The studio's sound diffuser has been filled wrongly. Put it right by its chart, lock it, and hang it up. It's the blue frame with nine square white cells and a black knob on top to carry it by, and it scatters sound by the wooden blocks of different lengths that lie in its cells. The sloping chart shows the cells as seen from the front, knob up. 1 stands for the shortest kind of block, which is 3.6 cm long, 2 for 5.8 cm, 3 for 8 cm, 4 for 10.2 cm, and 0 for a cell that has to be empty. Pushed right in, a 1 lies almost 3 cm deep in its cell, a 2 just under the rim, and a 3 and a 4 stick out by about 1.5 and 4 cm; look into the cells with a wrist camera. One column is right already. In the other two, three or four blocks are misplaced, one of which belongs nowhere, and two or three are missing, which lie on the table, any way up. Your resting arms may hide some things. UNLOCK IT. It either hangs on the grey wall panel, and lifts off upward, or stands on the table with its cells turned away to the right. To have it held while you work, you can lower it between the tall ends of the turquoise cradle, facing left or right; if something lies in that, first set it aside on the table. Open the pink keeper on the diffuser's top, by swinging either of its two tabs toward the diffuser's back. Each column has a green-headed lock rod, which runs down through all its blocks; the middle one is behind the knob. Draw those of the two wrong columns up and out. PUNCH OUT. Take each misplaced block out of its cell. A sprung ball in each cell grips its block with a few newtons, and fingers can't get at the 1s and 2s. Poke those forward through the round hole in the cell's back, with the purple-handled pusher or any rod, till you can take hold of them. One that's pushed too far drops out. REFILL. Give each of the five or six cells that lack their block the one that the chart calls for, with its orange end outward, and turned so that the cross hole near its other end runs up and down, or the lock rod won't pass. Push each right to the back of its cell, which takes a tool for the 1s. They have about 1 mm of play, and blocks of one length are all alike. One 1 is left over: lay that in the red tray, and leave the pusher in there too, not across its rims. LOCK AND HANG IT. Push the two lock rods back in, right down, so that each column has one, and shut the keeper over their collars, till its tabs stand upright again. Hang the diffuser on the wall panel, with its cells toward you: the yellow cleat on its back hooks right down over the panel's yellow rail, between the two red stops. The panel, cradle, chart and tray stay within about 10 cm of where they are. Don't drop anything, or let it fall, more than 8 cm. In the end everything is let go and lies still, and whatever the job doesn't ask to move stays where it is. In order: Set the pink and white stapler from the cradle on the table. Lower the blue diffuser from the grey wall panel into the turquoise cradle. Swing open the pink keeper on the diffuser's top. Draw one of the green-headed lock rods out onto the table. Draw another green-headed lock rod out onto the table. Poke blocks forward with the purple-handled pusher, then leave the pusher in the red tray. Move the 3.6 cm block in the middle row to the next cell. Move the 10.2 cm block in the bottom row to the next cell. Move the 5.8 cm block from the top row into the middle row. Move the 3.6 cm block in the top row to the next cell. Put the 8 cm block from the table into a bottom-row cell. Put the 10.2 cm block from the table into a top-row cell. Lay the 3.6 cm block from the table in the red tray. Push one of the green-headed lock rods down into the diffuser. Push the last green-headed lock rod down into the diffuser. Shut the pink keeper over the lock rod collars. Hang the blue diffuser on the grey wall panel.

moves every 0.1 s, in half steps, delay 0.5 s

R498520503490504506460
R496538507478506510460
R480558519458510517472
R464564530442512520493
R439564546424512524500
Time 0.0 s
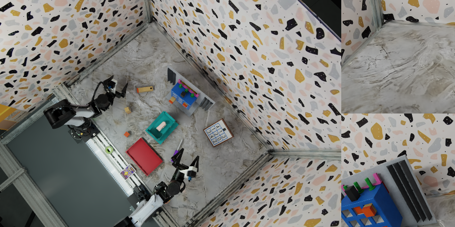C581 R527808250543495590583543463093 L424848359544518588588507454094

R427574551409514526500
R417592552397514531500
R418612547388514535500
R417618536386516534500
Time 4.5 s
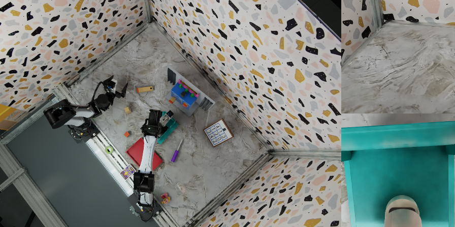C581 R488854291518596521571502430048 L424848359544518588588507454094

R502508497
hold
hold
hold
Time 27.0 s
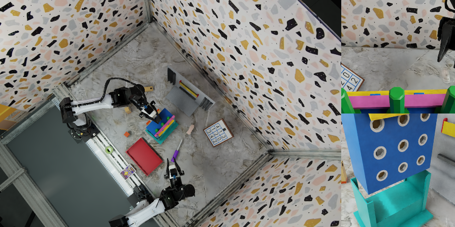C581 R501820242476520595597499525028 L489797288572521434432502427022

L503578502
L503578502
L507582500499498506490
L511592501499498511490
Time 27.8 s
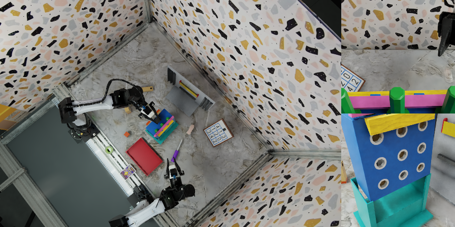C581 R501820242476520595597499525028 L487803288572517433432505427022

L517616507500494523490
L517622507501492526490
L516626509501492526490
L517630510502492529490
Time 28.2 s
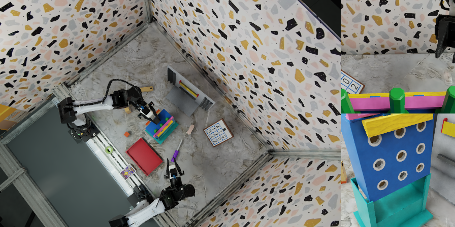C581 R501820242476520595597499525028 L487803288572514432431507428022

L517628510501490531490
L519628511500490532490
L519628511500490532490
L519628511500490532490
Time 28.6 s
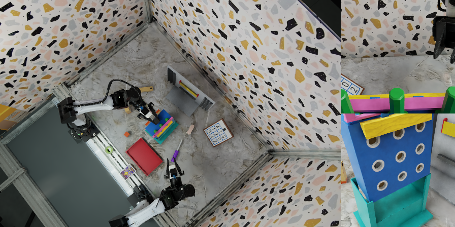C581 R501820242476520595597499525028 L486803287571512431430509429022

L519628511500490532490
L519628511500490532490
L521628512500490532490
L521628512500488532490
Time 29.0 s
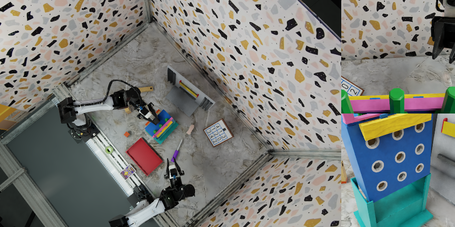C581 R501820242476520595597499525028 L486803287571512431430509429022

L519616511497490533490
L518604513497490533490
L518576513494488531490
L518550513491488527490
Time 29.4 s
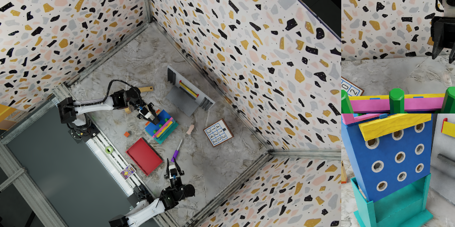C581 R501820242476520595597499525028 L486803287571512431430510430022

L518530513490490526490
L518512513490490522490
L517498507493492517490
L513496505496494511490
L511500504496496511490
L510502503499496511490
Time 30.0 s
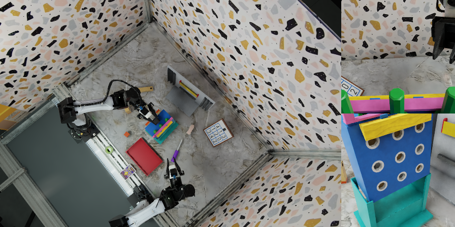C581 R501820242476520595597499525028 L487804288572513432431506428022

L510502503499496511490
L508502502498496508490
L508510502499496506490
L508514502499496509490
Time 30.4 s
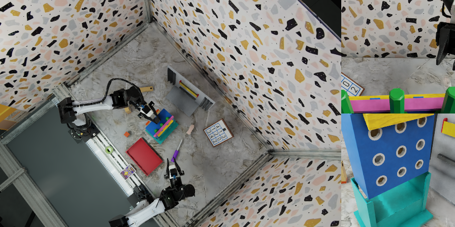C581 R501820242476520595597499525028 L488800288573513433432503427022

L508516502500496507490
L508514502500496507490
L508514502499498506490
L508514502499498506490
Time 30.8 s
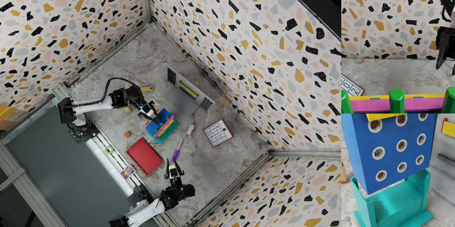C581 R501820242476520595597499525028 L488798288573513433432502427022

L508512502
L506512501
L506512501
L506512501
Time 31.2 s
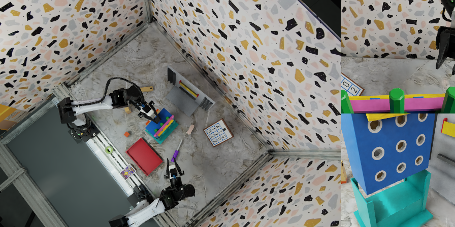C581 R501820242476520595597499525028 L488798288573514433432502426022

L504512500
L503510502
L503508502
L502504501
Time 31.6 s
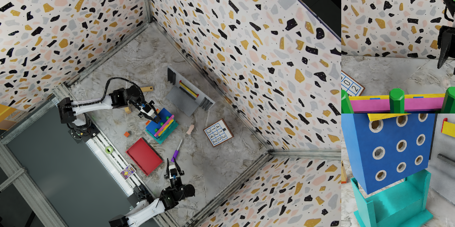C581 R501820242476520595597499525028 L488798289574514434433501426022

hold
hold
hold
hold
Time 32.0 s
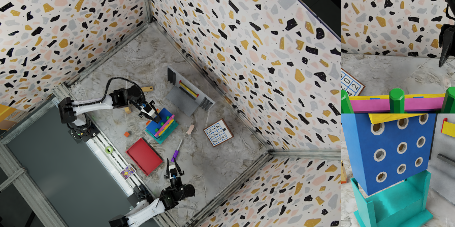C581 R501820242476520595597499525028 L489799289574515434433500426022

L499500497
L499502497
L498504499
L500508500501500498490
L498512499
L498516499
L498520499
L498526499500502500490
L498530499
L497532498
L495532497
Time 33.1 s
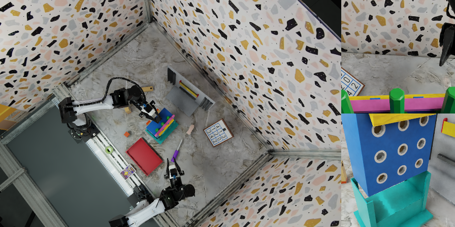C581 R501820242476520595597499525028 L489800289574515434433500426022

L495532497
L495526497
L496524495
L496522495
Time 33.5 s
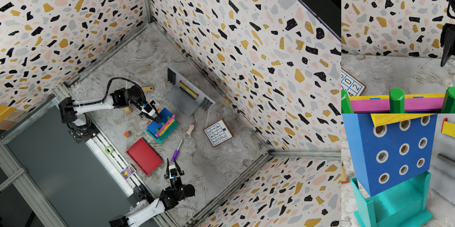C581 R501820242476520595597499525028 L489800289574515434433501426022

L495522497
L495522497
L495524497
L496520495
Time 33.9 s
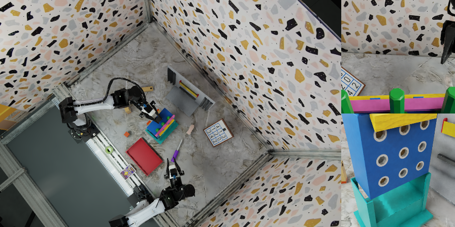C581 R501820242476520595597499525028 L489801289574515434433501426022

L497510498
hold
hold
hold
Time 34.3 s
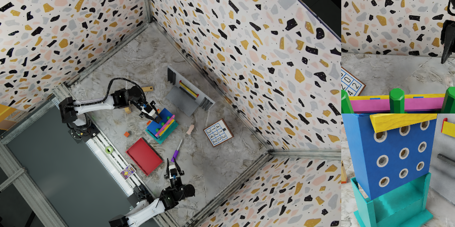C581 R501820242476520595597499525028 L489803289574515434433500426022

hold
hold
L501506498
L501510498501502498490
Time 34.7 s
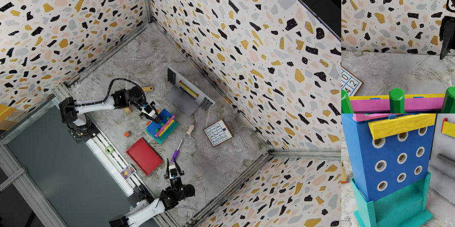C581 R501820242476520595597499525028 L489804289573515433433500426022

L502520497
L503530499502502497490
L503540499
L503542499
L503528499
L503520499
L503514499
L501514498
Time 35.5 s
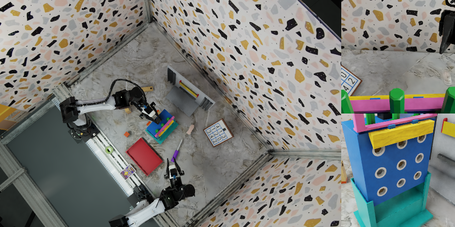C581 R501820242476520595597499525028 L489809289573515433432501427022

L501512498
L501510498
L503508499
L503510499498500499490
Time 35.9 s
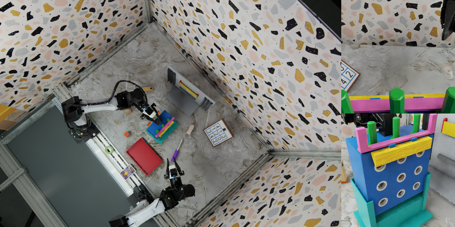C581 R501820242476520595597499525028 L489815289572515433432501427022

L501508498
L501510498
L501508498
L501508498
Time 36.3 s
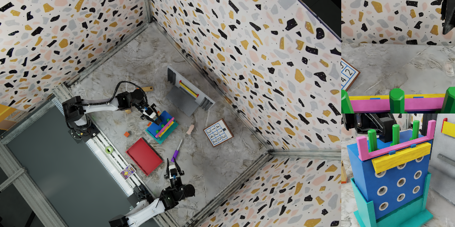C581 R501820242476520595597499525028 L489817289573515433432501427022

L501508498
L501508498
L501508498
L501508498
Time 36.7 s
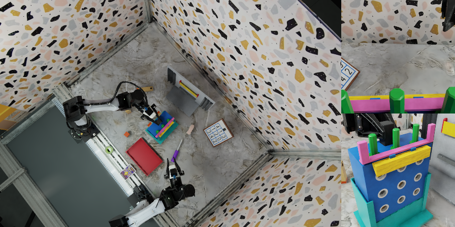C581 R501820242476520595597499525028 L489819289573514433432501427022

L501508498
L501508498
L501506498
L501506498
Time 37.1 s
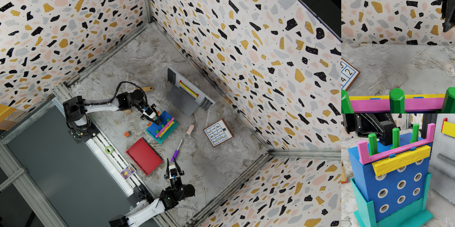C581 R501820242476520595597499525028 L489819289573514433432501427022

L501506498
L501506498
L501506498
L501506498
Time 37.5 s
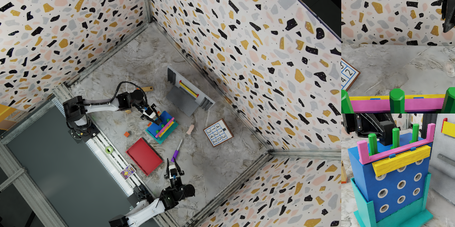C581 R501820242476520595597499525028 L489819289573514433432501427022

L500506500
L501506498
L500506500
L500506500
L500506500
L500506500
L500506500
L500506500
L500506500
L500506500
L500504500
L500504500501500503521
L500502500499500502521
L500500500499500502518
L498494508495496504500
L499488511493494505500
L499490511492494507500
L486492520493496508500
L473492526492498509500
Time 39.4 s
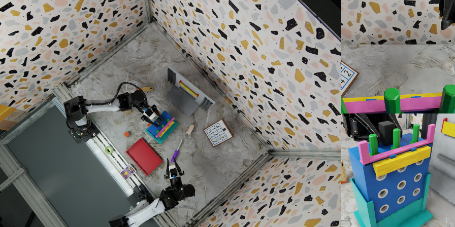C581 R501820242476520595597499525028 L489820287571514431430504428041

L455488539493498508500
L440484553495496509500
L441478551496490507460
L453476542499486506460
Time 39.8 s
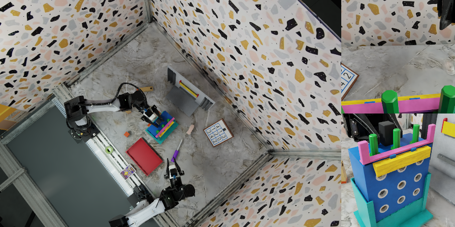C581 R501820242476520595597499525028 L489820287571513431430505429041

L470480520498472512480
L484484507496458519500
L489478491496436523500
L491468479494422527500
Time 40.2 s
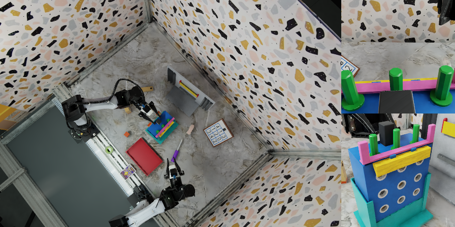C581 R501820242476520595597499525028 L483819295573514433432502427020

L487470474496408528500
L487476486497398526500
L487506502497394526500
L488530516497394526500
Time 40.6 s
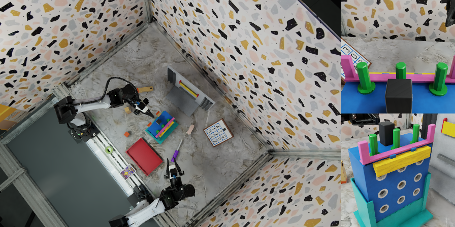C581 R501820242476520595597499525028 L480815295581517443442501418000

L490538526496402523500
L488526525497412517500
L493512524497428510500
L495502520498440503500
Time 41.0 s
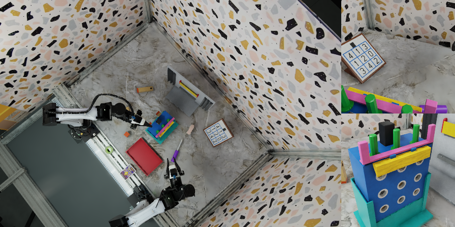C581 R501820242476520595597499525028 L477807280593523471470500405000

L508500523497456501500
L520502521497466498500
L527500525497476498500
L527498525498482496500
